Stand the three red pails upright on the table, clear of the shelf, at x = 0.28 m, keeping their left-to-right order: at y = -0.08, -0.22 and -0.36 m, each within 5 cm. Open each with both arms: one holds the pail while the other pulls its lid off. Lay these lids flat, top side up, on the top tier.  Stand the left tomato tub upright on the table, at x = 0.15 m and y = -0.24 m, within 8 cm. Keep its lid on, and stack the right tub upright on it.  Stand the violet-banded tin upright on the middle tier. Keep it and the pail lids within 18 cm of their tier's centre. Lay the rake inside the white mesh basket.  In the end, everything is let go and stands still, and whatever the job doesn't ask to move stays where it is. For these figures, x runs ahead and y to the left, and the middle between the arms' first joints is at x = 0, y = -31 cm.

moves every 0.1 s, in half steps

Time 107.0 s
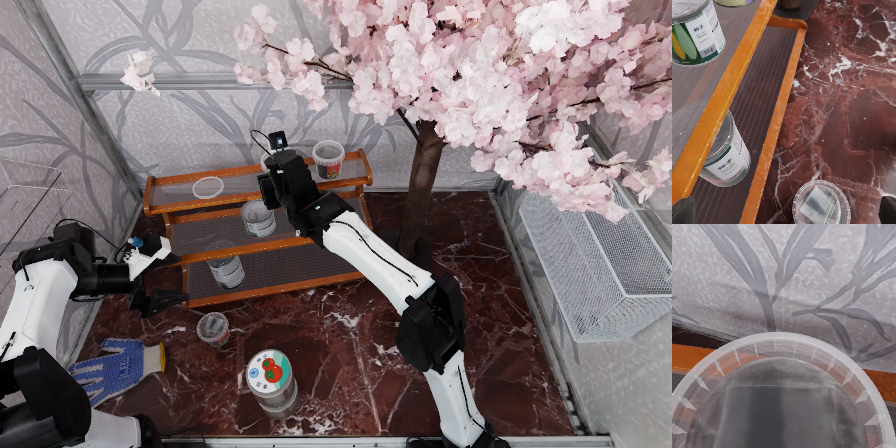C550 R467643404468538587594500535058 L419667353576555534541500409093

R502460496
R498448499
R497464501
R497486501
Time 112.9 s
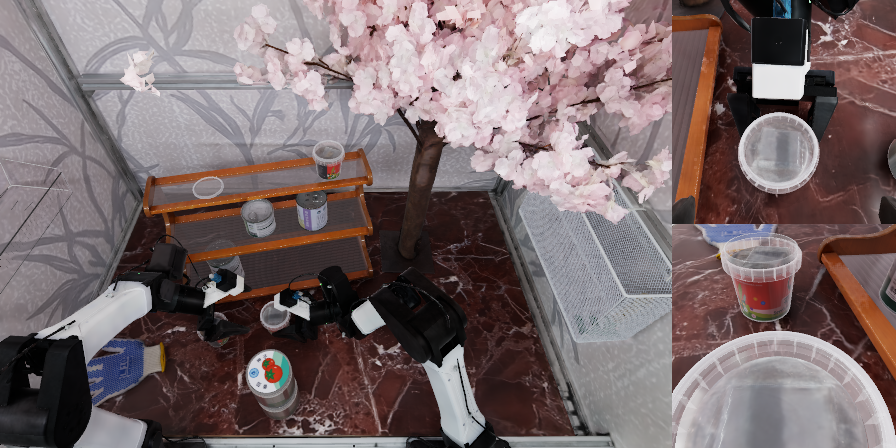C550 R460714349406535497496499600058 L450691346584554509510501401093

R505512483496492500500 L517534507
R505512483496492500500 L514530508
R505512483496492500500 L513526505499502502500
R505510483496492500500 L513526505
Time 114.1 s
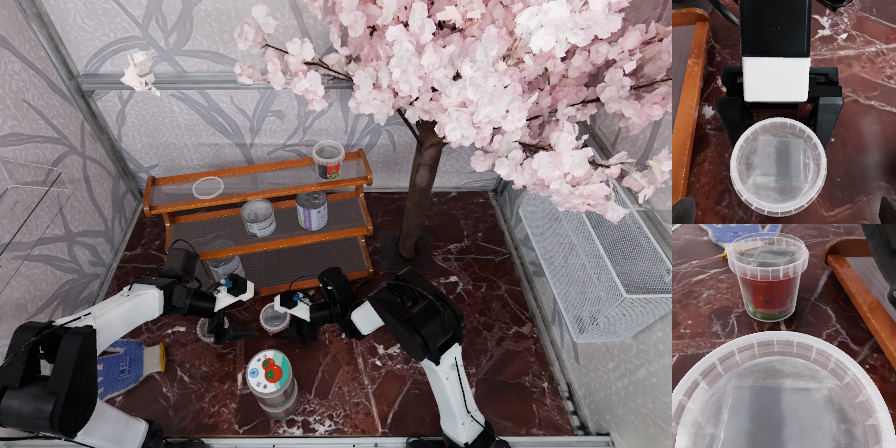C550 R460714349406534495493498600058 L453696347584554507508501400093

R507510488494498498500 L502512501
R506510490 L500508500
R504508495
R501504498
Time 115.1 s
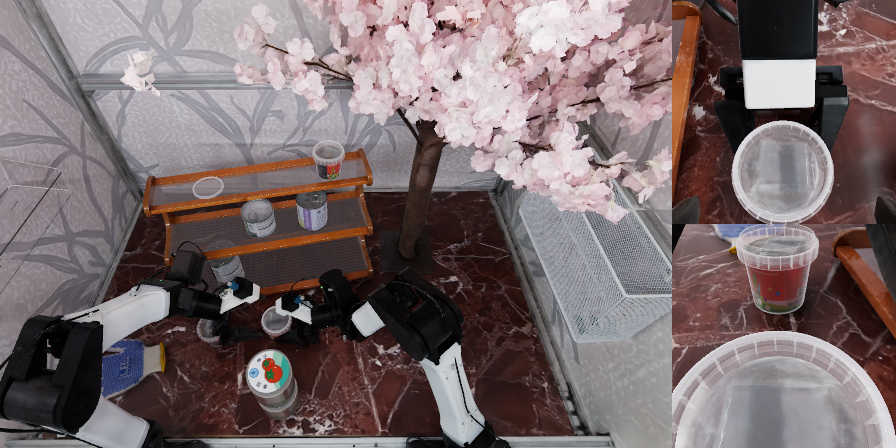C550 R461716347407535493492500600058 L456699346583555505506500400088

R499506502 L529512508
R499506502 L523508512
R499506502 L523508512
R499506502 L521508511
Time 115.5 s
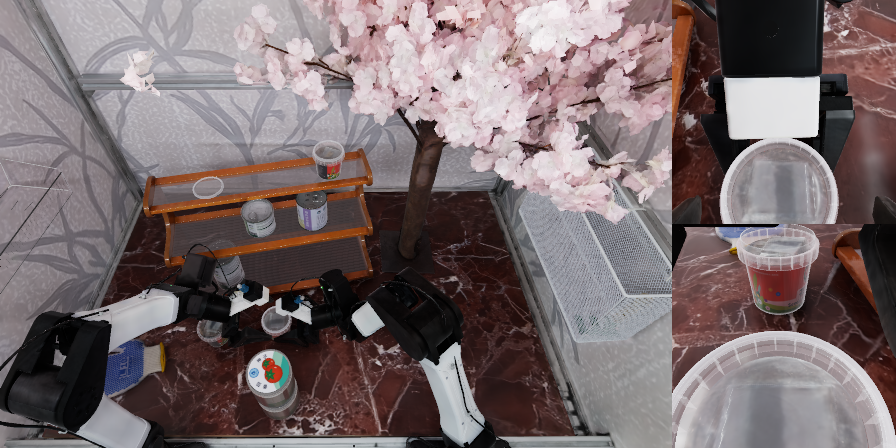C550 R461716347406535493492500600058 L460701346583555505507499400087

R499506502 L513504510
R501506503 L513502510
R501506503 L514504508
R502506501 L517506507
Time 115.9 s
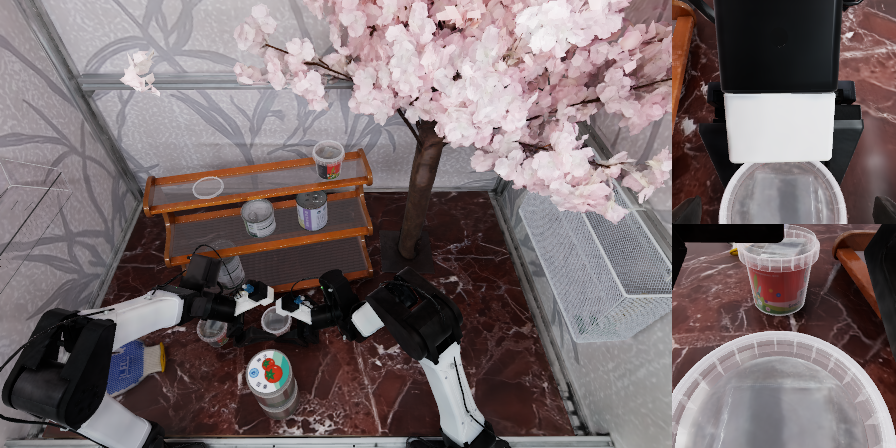C550 R461716347406534493492500600058 L463702347583555506507500400087

R502506501 L517508507
R502506501 L510504506
R502506501 L506500507
R502506501 L502498505503500499495
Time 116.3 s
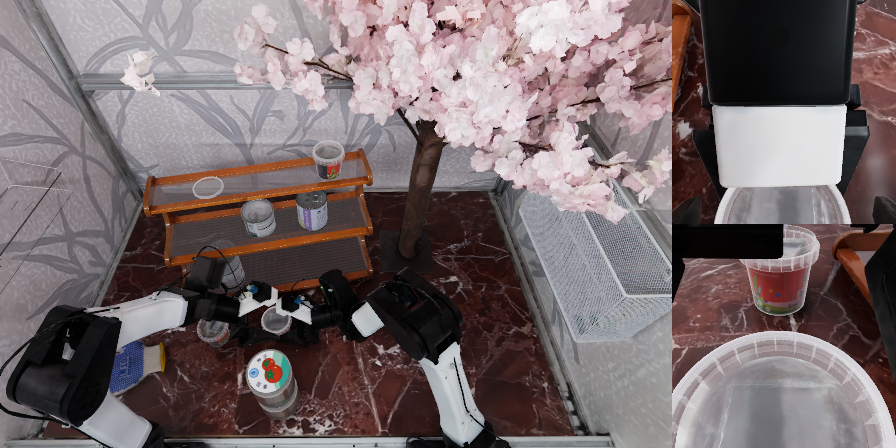C550 R461716347406534493492500600058 L464704347583555506507499400086

R502504501 L502498505503500499495
R502504501 L500498504503500499490
R502504501 L500496504503500499490
R502504501 L501496503501500498490
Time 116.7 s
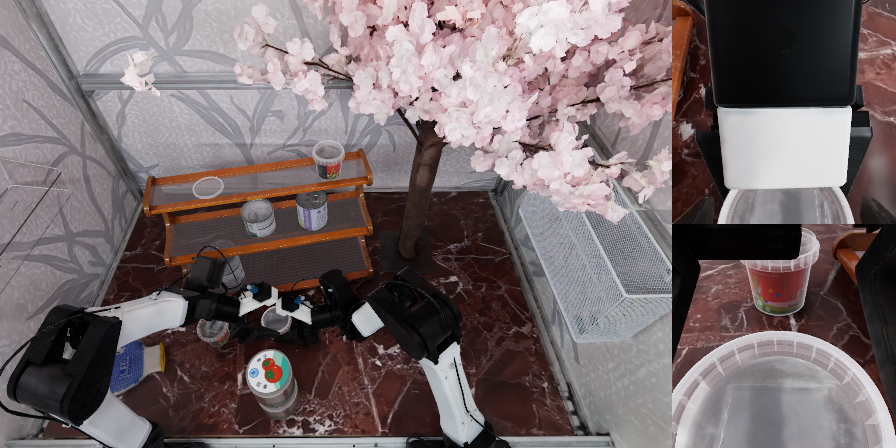C550 R461716347406534493492500600058 L464704347583555506508500400072

R502504501 L501498503500500500490
R502504501 L501498503500500500490
R502504501 L500498500500500500490
R502504501 L500498500500500500491
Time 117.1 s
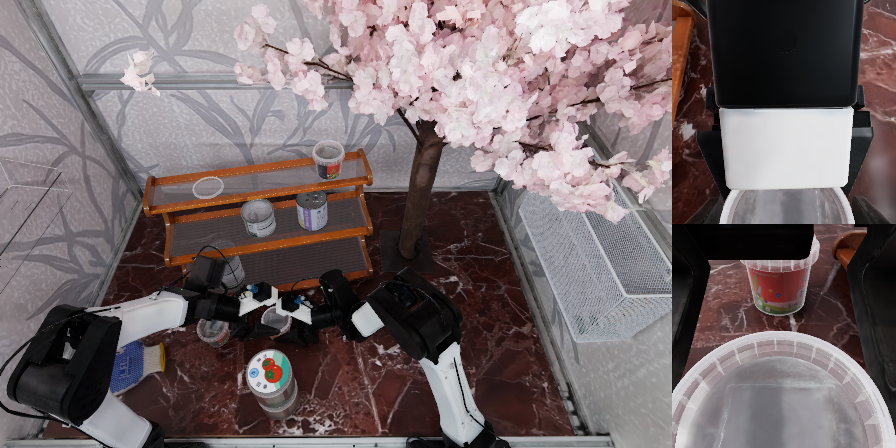C550 R461716347406534493492500600058 L464704347583555506508500400064

L500498500500500500495
L500498500500500500495
R500504500 L500498500500500500495
L500498500500500500505
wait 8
L500488500
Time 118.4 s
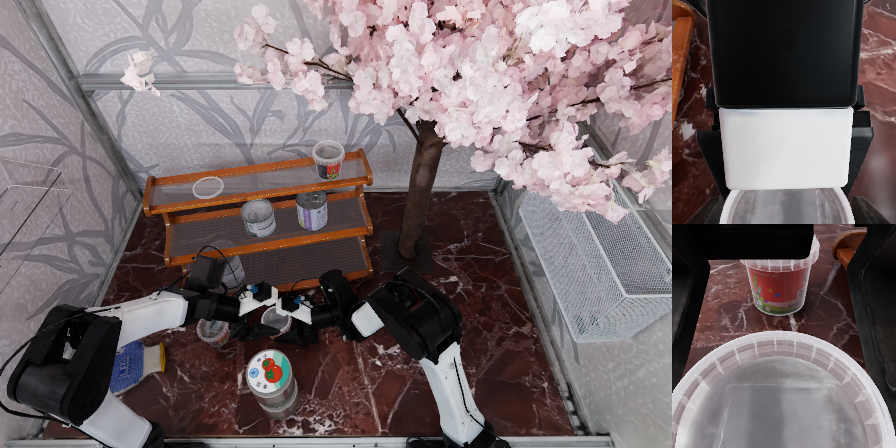C550 R461716347406534493492500600058 L464704347583555506508500400064

L500480500
L500470500
L502462501
L492446499
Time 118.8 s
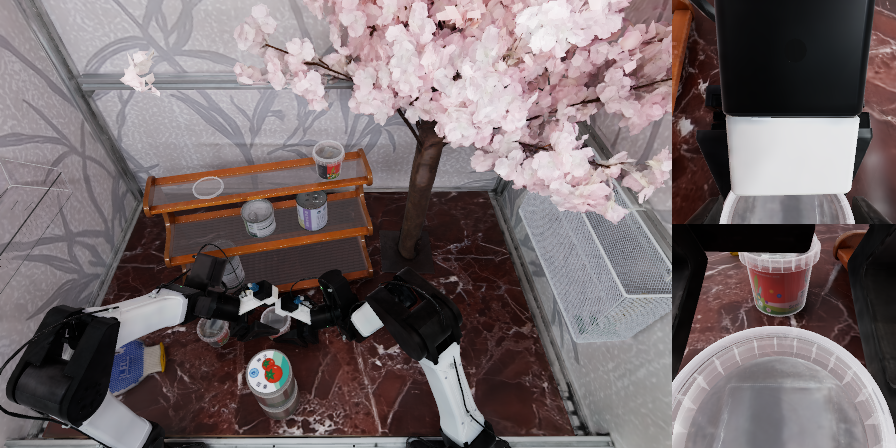C550 R460716347406534492492500600058 L464703347582557505508498400064

R504504502 L483430499504502495500
R504504502 L469410502508496492500
R504502502 L455412503505490493500
R504502502 L460438496500490496500
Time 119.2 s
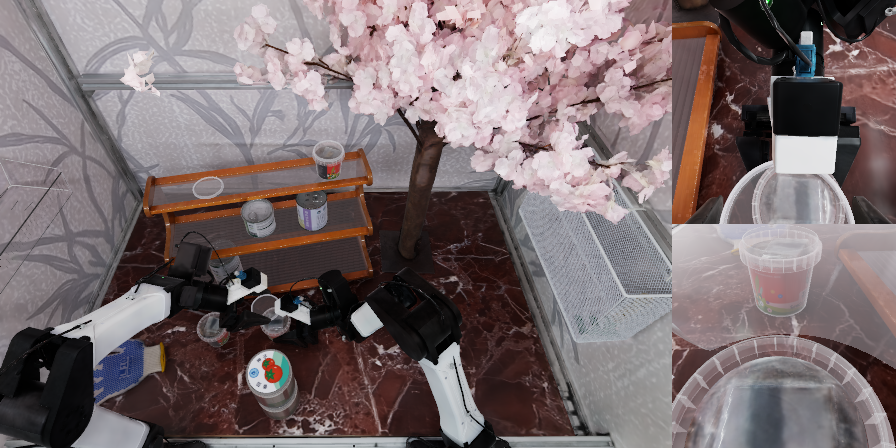C550 R460716347406534492492500600058 L459691349582556511513501401064

R504502502 L467440501499480497500
R504502502 L473434508499470497500
R504502502501500498518 L468420519502458496500
R504502502501500498518 L462416529501450498500
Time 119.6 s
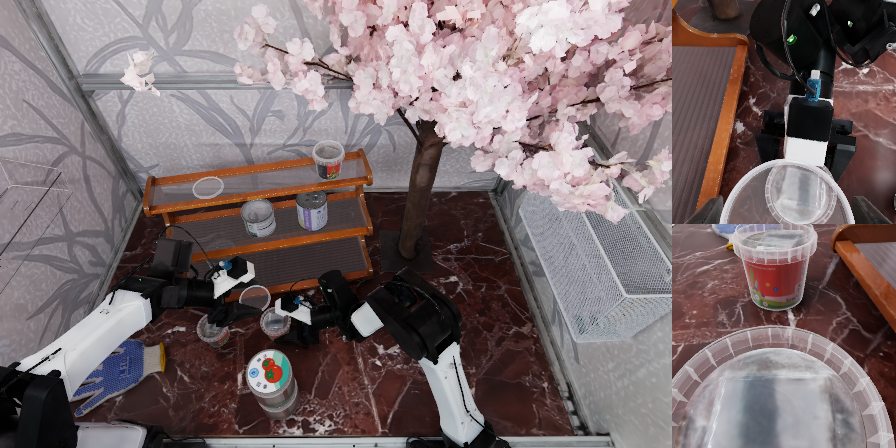C550 R461718347407536493493501600069 L455680349581555523526501404064

R500496500502498501512 L459420535498446499500
R495488496503496503500 L459422541498444499500
R520476498503496503500 L460420544498442499500
R545464502 L461420546498440499500
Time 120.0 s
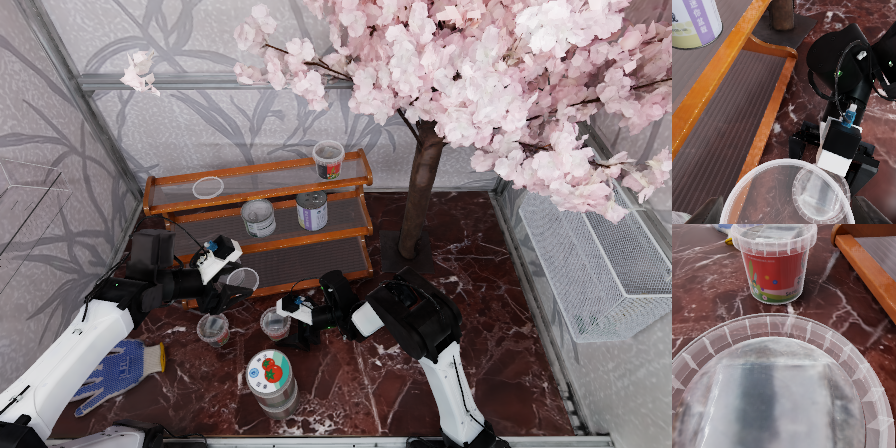C550 R463718348407537494493501600075 L450668354572555542550500413064

R568452503 L469418554498438499500
R575440501 L475418559498438499500
R544442494506492507500 L483442545500454500500
R538418492511498511518 L485444550500454500500
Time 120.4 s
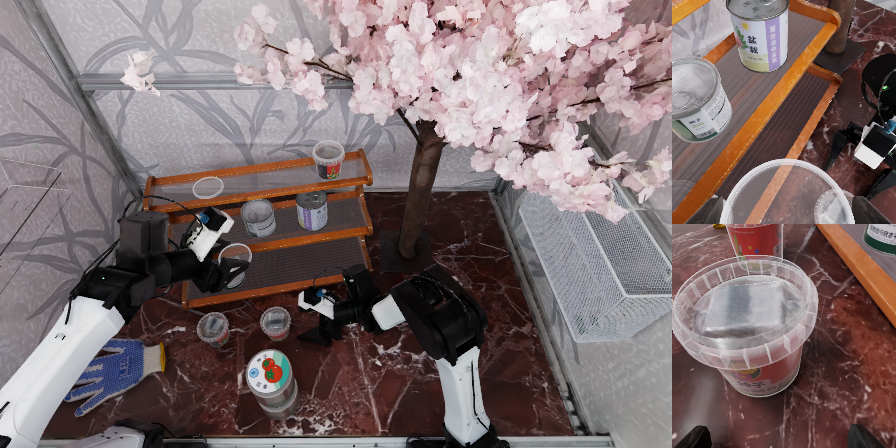C550 R476717350409541497500507600078 L448656361560555558569500428064

R541394496513506514518 L490446561498450499500
R544368503515520515510 L496428572500444500500
R540350523519532517500 L495416578503440499500
R534352527517540516500 L490416580502436501500
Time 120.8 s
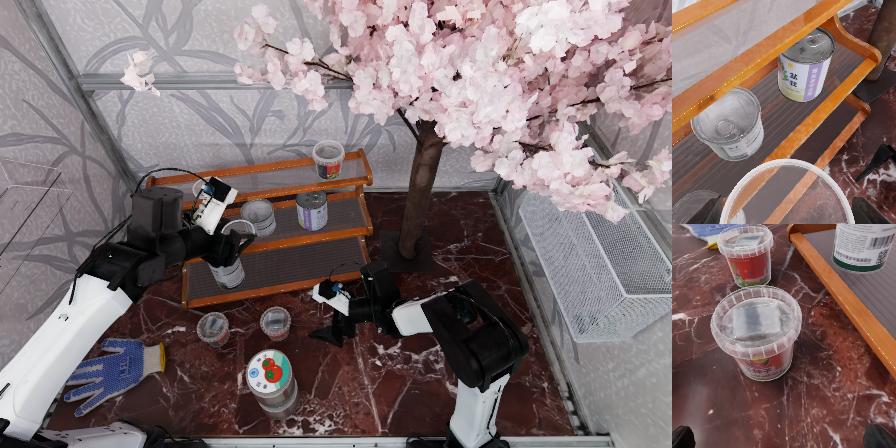C550 R484704350409540510513505599092 L450645370546555569583499444064

R534360527514544513500 L487422581500434500500
R534372527511544511500 L486444585499438502500
R533380529511544511500 L484466591499442502500
R529398525509536510500 L480484583497450503500
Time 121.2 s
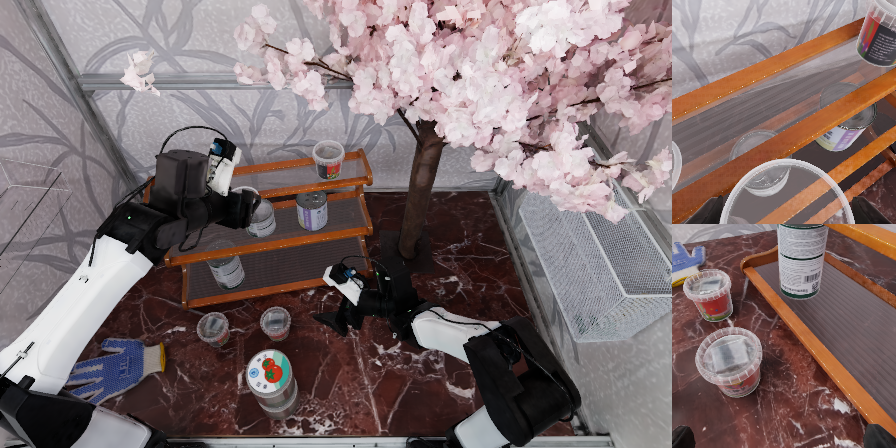C550 R490689353413539532535502594092 L452635383528556578594499467064

R527406522510536508500 L484500584499460502500
R525404523510536508500 L488506586501468503500
R521400522511534509500 L491510583502474501500
R517386531513536510500 L495518585504476502500
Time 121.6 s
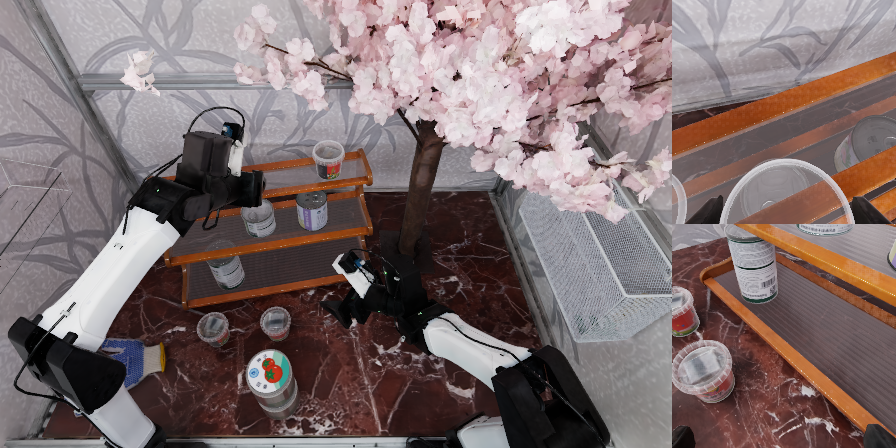C550 R496683356422542547553503584092 L453638395517559579598499479064

R511374541515540511500 L496524581504478502500
R500380537517530511500 L491518562504482502500
R497376544519532512500 L489514541506486500500
R495376548517536511500 L485510524509490499500
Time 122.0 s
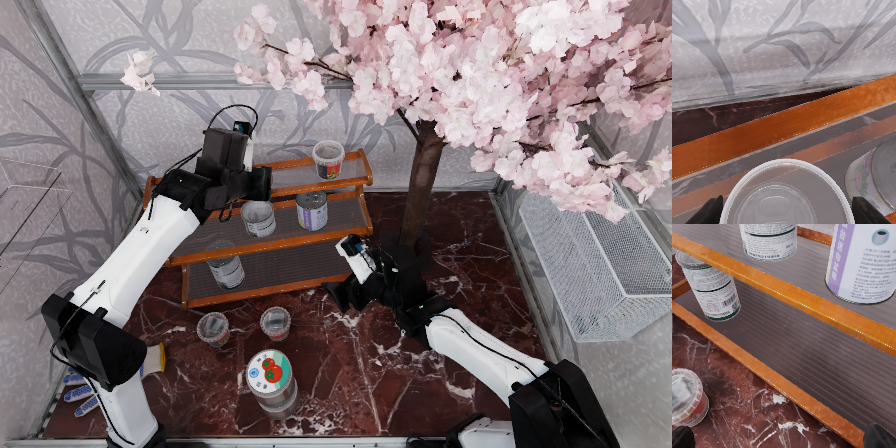C550 R499675362434543561568502573092 L454643402513561578599500484064

R491382542519532512500 L486504518509492499500
R490376550519534512500 L485504515509492499500
R492384555517538511500 L485494515512492498500
R491392548515532511500 L484496513512492498500
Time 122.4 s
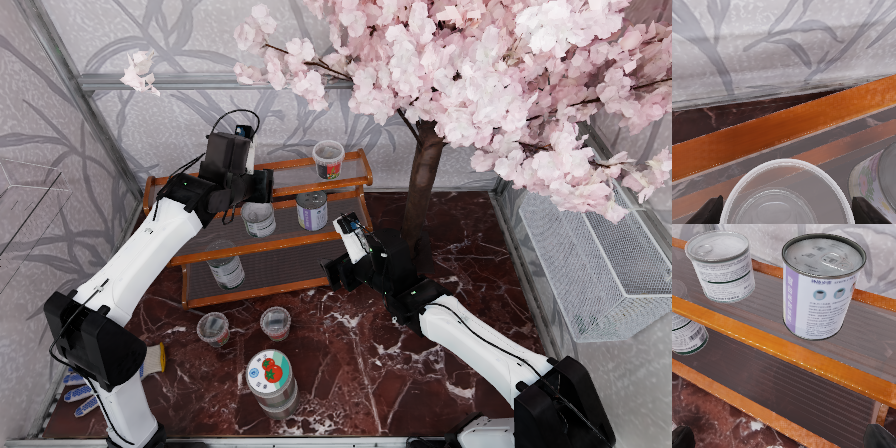C550 R498666369444543571579500561092 L454646403513560579599499484064

R492386549517534511500 L484496508509492499500
R494382552516538513500 L484494508506494500500
R491390546516532513500 L484494508506494500500
R492386544516534513500 L484494506506494502500
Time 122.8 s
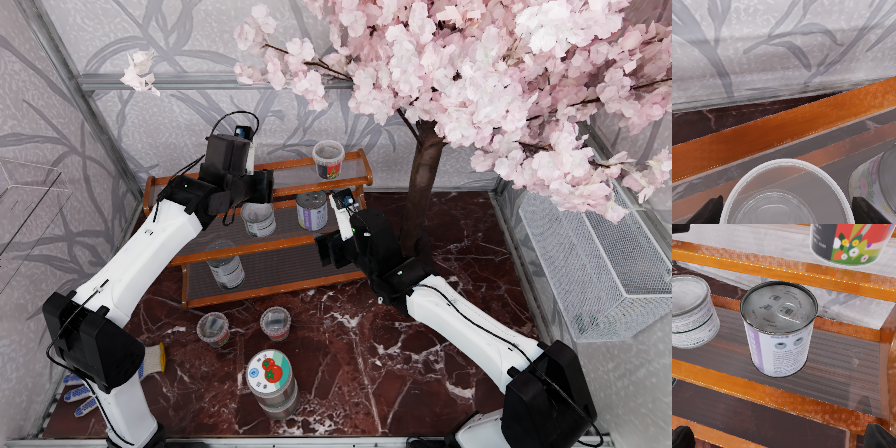C550 R498656378461542582590498544092 L454646403513559580599499485064

R496392540516534513500 L484494506506494502500
R492390540516532513500 L485494505504494502500
R494406526516522513500 L488494503504496502500
R494414519516518513500 L491494501
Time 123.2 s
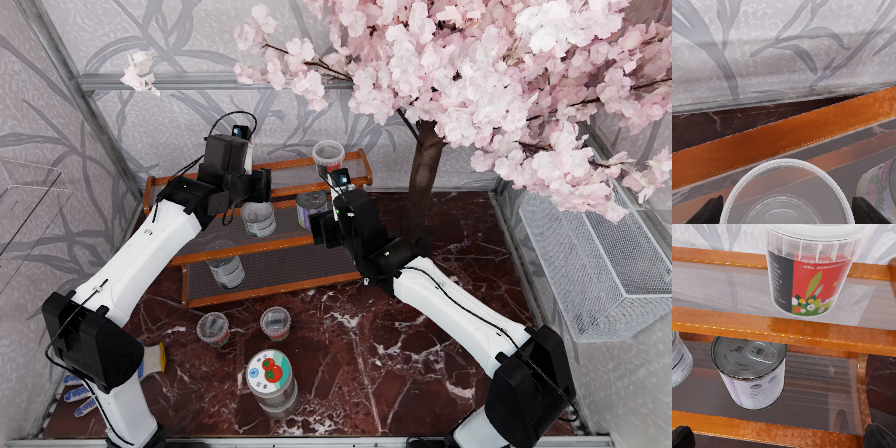C550 R498649384475541587596497529092 L452646404511558581599500487064

R493418517514516513500 L496494500
R487414516516514513500 L500494500
R485414515518512514500 L502494501
R487418510518510514500 L503496499
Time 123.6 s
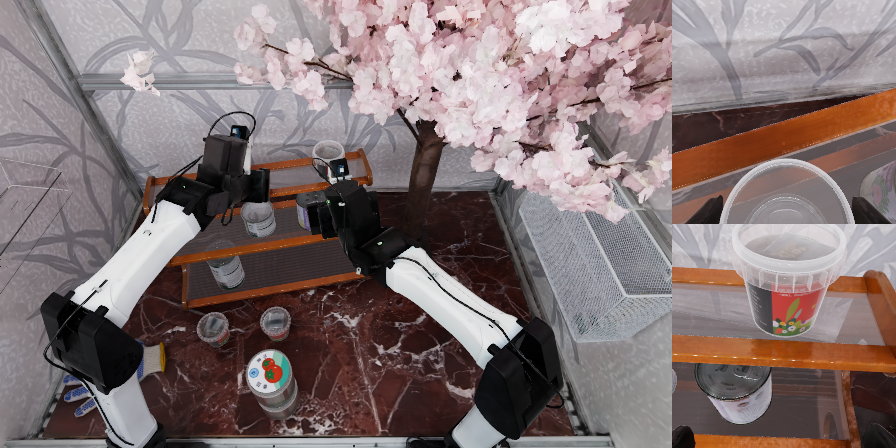C550 R499646387483542589598495521092 L452646404510558581599500488064

R487422510516508513500 L503494499
R485422509515506515500 L503494499
R484422508517506516500 L503496499
R484424506517506516500 L503496499
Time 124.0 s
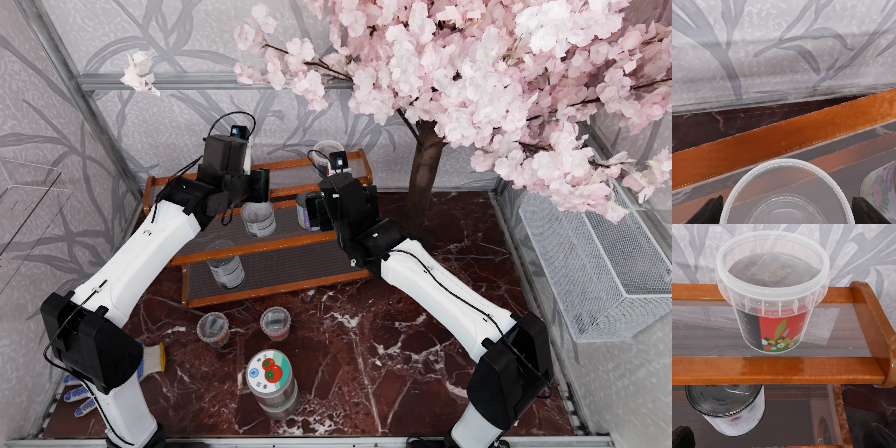C550 R499644389488542590599495516092 L452646404510558581599500488064

R484428502518502514500 L503496499
R483432499518500514500 L502496501
R482434497517498516500
R480434496517496516500
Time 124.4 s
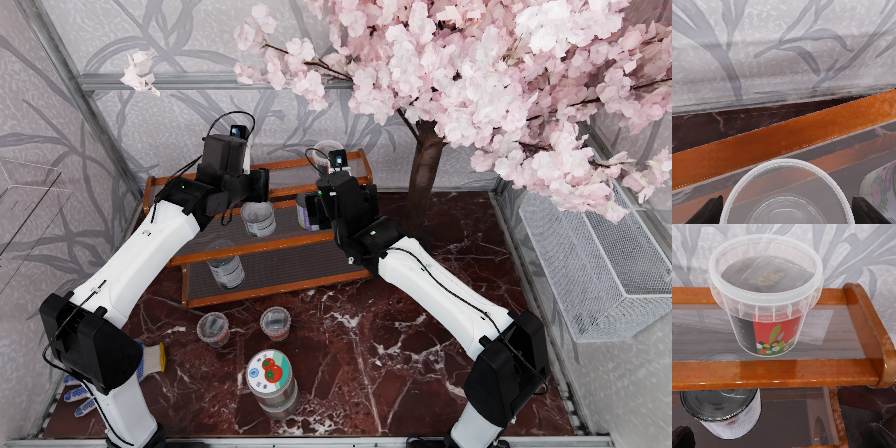C550 R499643390491542590599494513092 L452645404510557581599500488064

R479432498517496516500
R479432498517496516500
R483438499517496516500
R489456500512496512500
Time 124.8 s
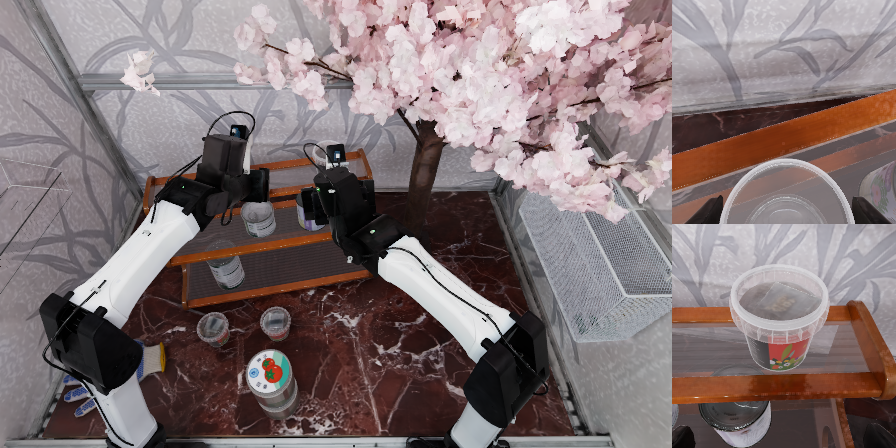C550 R497638389488538592599497514092 L452645404510557581599500488064

R496470500510498508500
R498476499507498505500
R499480497505498504500
R500484496
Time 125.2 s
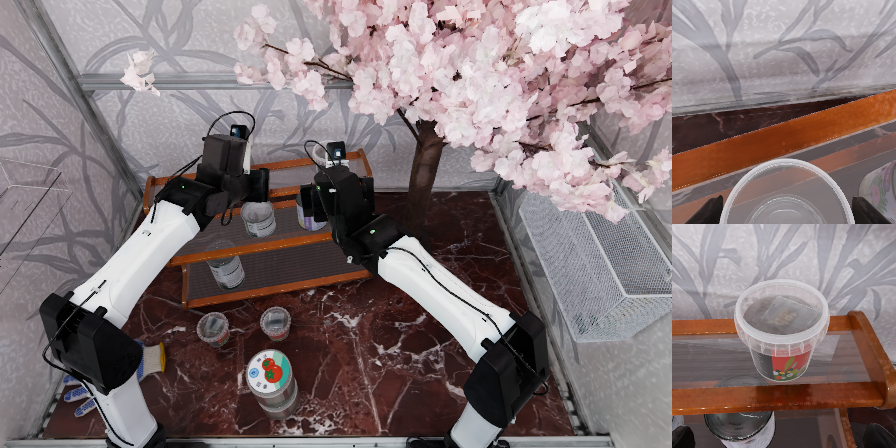C550 R497636390487535593599499514092 L452645404510557581599500487064

R500488496
R502488496
R502490496
R502494496
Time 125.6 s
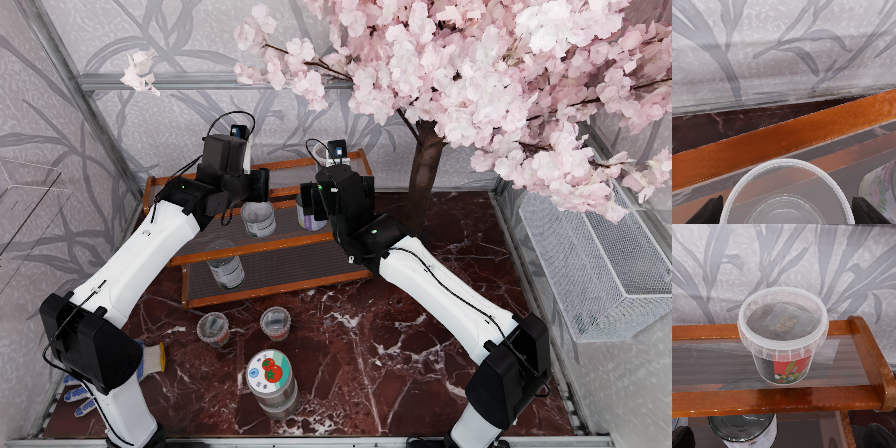C550 R497635390486534593599500515092 L452645404510557581599500487064

hold
R500504500
R500506500
R500506500
R500506500
R500506500
R500506500
R500506500
R500506500
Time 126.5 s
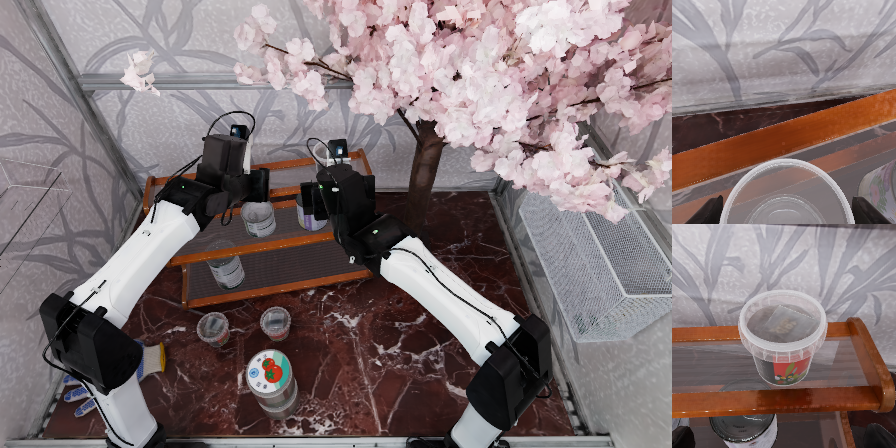C550 R497634389486534593599500515092 L452645404511557581599500487064

R497514529496504498495 L500500500500498500514
R493524558494508500495 L500500500500500500514
R492526555492508499493 L500502500500500500510
R494550565489508495500
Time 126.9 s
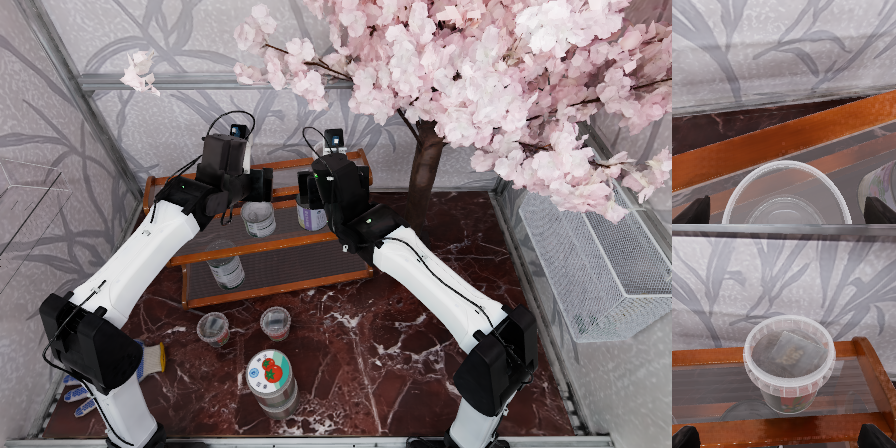C550 R495632395487532594599502513085 L452645404511557581599500487078

R499562565487508495500
R498556573491506496500
R498556573491506496500
R497556570493504497500 L498478484
